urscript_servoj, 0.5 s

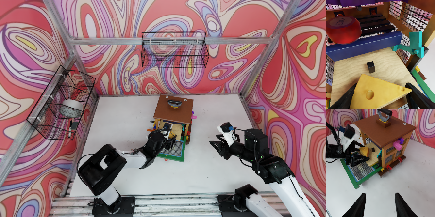R joints 19 39 46 -40 -17 -10, 218 -177 259, 66 55 -51, 63 -78 -2, 43. L joints -44 95 34 38 -9 -4, 336 22 116, 78 -50 -39, -54 -84 0, 67. Camera -119 63 905, 63 -1 -77, -2 -100 -1
servoj([0.3372, 0.6804, 0.8002, -0.7014, -0.3014, -0.1826]) # right
rq_move(135) # right
servoj([-0.7744, 1.6541, 0.5958, 0.6561, -0.1624, -0.0641]) # left
rq_move(68) # left

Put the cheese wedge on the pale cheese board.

servoj([0.5627, 0.7328, 0.8511, -0.7519, -0.1039, 0.0218]) # right
rq_move(136) # right
servoj([-0.7759, 1.6382, 0.5816, 0.6563, -0.1600, -0.0598]) # left
rq_move(13) # left
